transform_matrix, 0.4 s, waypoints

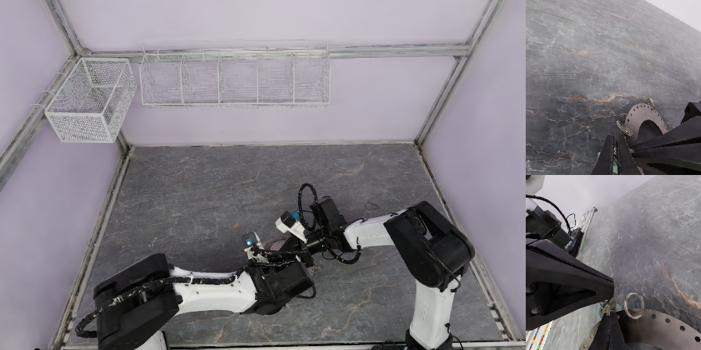R 244 14 72, -26 91 -32, 86 6 -51, 2. L 239 49 87, 79 3 -61, 27 -92 30, 2. Camera -119 62 871, 64 -1 -77, -2 -100 0
right matrix: 0.446 0.857 -0.259 0.244 0.405 0.065 0.912 0.014 0.799 -0.511 -0.318 0.072; gripper: 0.002
left matrix: 0.548 0.266 0.793 0.239 0.397 -0.917 0.034 0.049 0.736 0.297 -0.608 0.087; gripper: 0.002

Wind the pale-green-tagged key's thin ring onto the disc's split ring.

right matrix: 0.443 0.860 -0.252 0.247 0.406 0.058 0.912 0.015 0.799 -0.507 -0.324 0.070; gripper: 0.000
left matrix: 0.563 0.256 0.786 0.237 0.401 -0.916 0.011 0.045 0.723 0.309 -0.618 0.086; gripper: 0.001
